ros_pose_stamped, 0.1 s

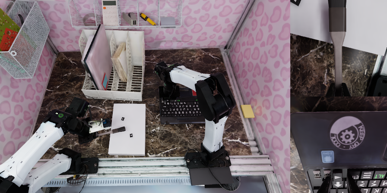R 312 -153 44, 0 -3 -100, -3 -100 3, 23. L 121 205 91, 4 -30 -95, -98 -19 2, 10. Camera -137 -27 875, 50 0 -87, -4 -100 -2
right_pose: {position: {x: 0.3117, y: -0.1527, z: 0.0445}, orientation: {x: 1.000, y: -0.017, z: -0.001, w: 0.013}}
right_gripper: {position: 0.0229}
left_pose: {position: {x: 0.1213, y: 0.2046, z: 0.0914}, orientation: {x: 0.765, y: -0.627, z: 0.111, w: 0.102}}
left_gripper: {position: 0.0097}

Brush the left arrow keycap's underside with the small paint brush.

right_pose: {position: {x: 0.3116, y: -0.1516, z: 0.0446}, orientation: {x: 1.000, y: -0.017, z: 0.003, w: 0.013}}
right_gripper: {position: 0.0270}
left_pose: {position: {x: 0.1213, y: 0.2046, z: 0.0914}, orientation: {x: 0.764, y: -0.627, z: 0.111, w: 0.102}}
left_gripper: {position: 0.0000}
